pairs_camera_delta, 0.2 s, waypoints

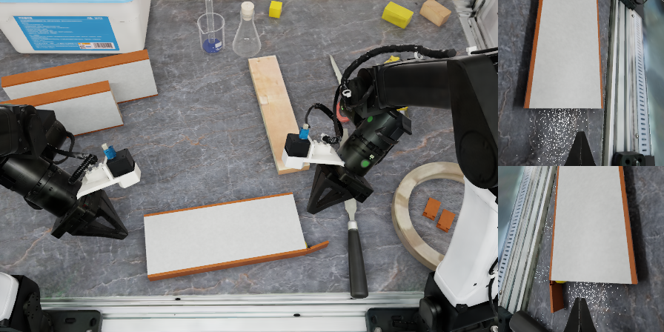R 110 67 748, -57 75 32, -16 -48 86, 0. L -204 104 701, 68 58 44, 15 47 -87, 0. Camera 727, 2 -50 -87

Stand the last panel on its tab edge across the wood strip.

R: position x=+0 y=+0 z=+0 rotation rx=-0.1 ry=+0.0 rz=+0.0 | L: position x=+7 y=+8 z=+14 rotation rx=+1.5 ry=-0.2 rz=-0.4
